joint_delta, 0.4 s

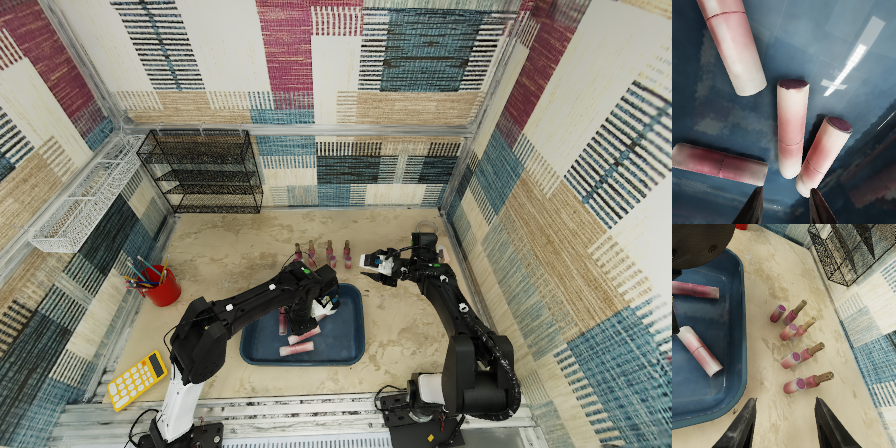R joints -7 76 52 -25 -51 -74, 338 -214 193, 50 72 -47, 84 -28 47, 43. L joints -55 122 103 -78 -3 19, 229 -1 74, -5 14 -99, -96 -27 1, 34. Camera -116 -48 911, 65 -10 -75, -14 -99 2

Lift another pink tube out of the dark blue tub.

R462511534409427379501 L494503499482498493499
